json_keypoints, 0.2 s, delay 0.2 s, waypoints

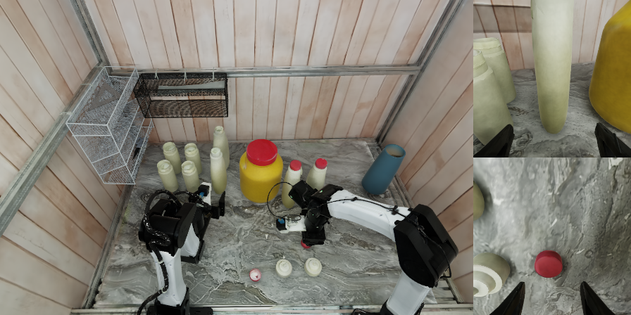R 255 -105 55, 2 2 -100, 100 -3 2, 58. L 401 235 91, 97 -20 -11, -20 -98 0, 84. Camera -139 101 911, 66 4 -75, 3 -100 -3
{"right": {"points": [252.4, -106.6, 174.9, 215.6, -103.6, 54.2, 293.5, -105.9, 55.6]}, "left": {"points": [284.2, 259.0, 104.3, 390.4, 183.5, 91.3, 411.7, 285.7, 91.5]}}

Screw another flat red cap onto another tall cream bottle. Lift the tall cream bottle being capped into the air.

{"right": {"points": [250.7, -107.8, 174.2, 212.6, -106.1, 54.1, 289.7, -108.6, 54.4]}, "left": {"points": [284.1, 258.6, 103.2, 390.7, 184.0, 91.5, 411.4, 285.1, 91.3]}}
